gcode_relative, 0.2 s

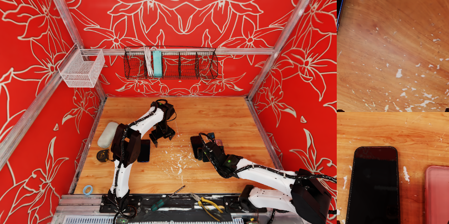R 258 -148 81, 74 7 -67, 11 -99 2, 92. L 299 101 88, -19 -5 -98, 50 -86 -5, 88. Camera -135 69 879, 64 0 -77, 0 -100 0

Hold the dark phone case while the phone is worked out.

T1 G91 G1 X-1.1 Y8.0 Z-9.0 A-0.2 B0.4 C0.5 S93.1
T2 G91 G1 X-5.4 Y-14.6 Z2.2 A0.3 B-0.2 C3.5 S88.0
